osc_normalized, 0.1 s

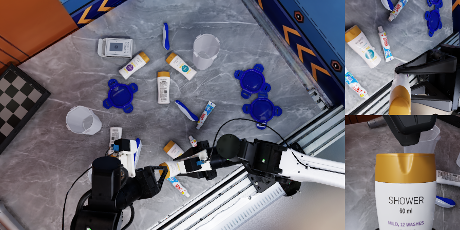R 186 -41 171, 30 86 -41, 94 -33 0, 36. L 208 18 235, -4 -69 -73, -25 -70 67, 46. Camera 216 -34 1023, 12 -8 -99, -56 -83 0

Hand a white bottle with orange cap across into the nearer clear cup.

[0.001, 0.001, 0.002, 0.000, 0.000, 0.000, 1.00, -0.007, -0.016, -0.034, 0.007, -0.013, 0.013, 0.01]
